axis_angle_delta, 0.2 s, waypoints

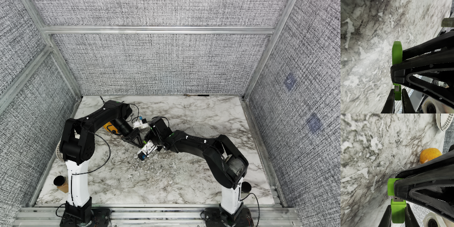R 335 58 106, 40 58 -71, 37 61 70, 17. L 304 93 107, -39 -59 -70, -37 -60 71, 7. Camera -138 -56 893, 64 0 -77, 0 -100 0

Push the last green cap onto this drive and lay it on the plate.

right position: -0.1 -0.1 -0.3; rotation: -0.37 0.72 -0.59 0.5; gripper: 0.0
left gripper: 0.0
